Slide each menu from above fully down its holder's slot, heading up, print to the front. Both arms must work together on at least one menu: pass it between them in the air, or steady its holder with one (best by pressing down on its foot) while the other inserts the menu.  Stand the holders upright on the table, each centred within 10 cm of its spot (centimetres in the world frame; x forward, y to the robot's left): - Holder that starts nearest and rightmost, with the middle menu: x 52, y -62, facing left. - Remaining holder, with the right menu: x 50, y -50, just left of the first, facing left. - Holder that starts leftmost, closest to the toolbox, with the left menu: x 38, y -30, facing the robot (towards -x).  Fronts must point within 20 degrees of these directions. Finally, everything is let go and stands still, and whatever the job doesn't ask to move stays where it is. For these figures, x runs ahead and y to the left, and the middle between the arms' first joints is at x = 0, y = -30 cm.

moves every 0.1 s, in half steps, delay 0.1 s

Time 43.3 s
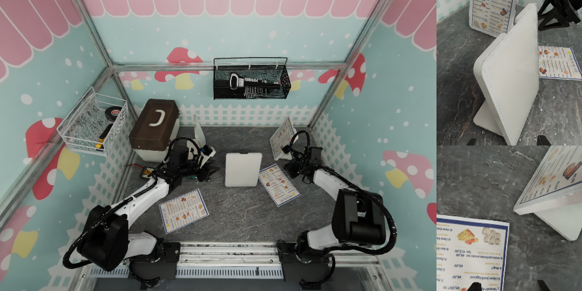C552 R591701374482579558581478555036 L501672357582539541547495412038

R488538426460424453500 L505462526517492487500
R492534425459424455500 L503480518511496493500
R496530422458422460500 L503492512507496496500
R499526419457422462500 L503496510505498496500
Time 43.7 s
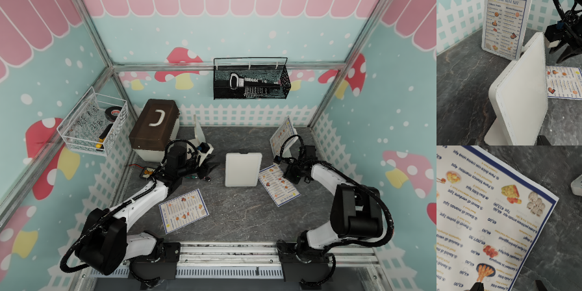C552 R590707365485592536551476583033 L501666360583529547550499413038

R502522415456420466500 L502500508
R504518414454420467500 L504504505
R507512413453420471500 L501508504
R510508414451420474500 L501510502
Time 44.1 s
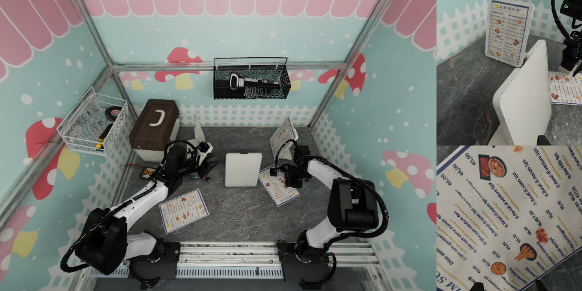C552 R590712354494599510509491599033 L502665361583527549551500414038

R516502413448420477500 L500508500
R518496412447418479500 L500504500
R516492423452430484500
R515488432457440487500
